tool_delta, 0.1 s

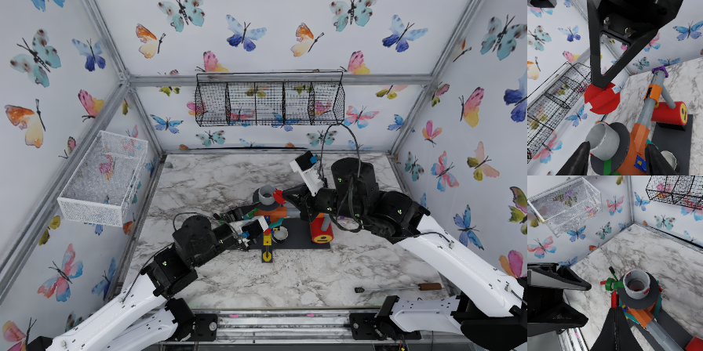R 56 504 348, -77 45 46, 60 23 77, 2. L -8 546 317, 79 11 61, 43 60 -67, 51. Camera 881, 0 77 63, 100 0 0

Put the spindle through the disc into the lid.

R493500509514487487498 L444521481494477496499
